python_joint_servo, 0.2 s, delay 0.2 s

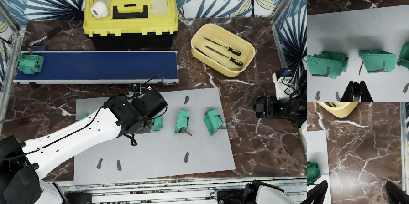R joints -19 71 54 -47 -7 -17, 283 -376 148, 43 -1 -90, -1 -100 1, 92. L joints -53 96 73 -55 -14 -51, 243 54 118, 29 -2 -96, -2 -100 2, 13. Camera -4 6 871, 39 -1 -92, -2 -100 0
right.servo_j([-0.329, 1.248, 0.939, -0.825, -0.125, -0.299])
right.gripper.move(0.092)
left.servo_j([-0.920, 1.677, 1.268, -0.957, -0.247, -0.882])
left.gripper.move(0.013)

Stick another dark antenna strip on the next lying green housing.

left.servo_j([-0.843, 1.649, 1.232, -0.977, -0.278, -0.971])
left.gripper.move(0.009)
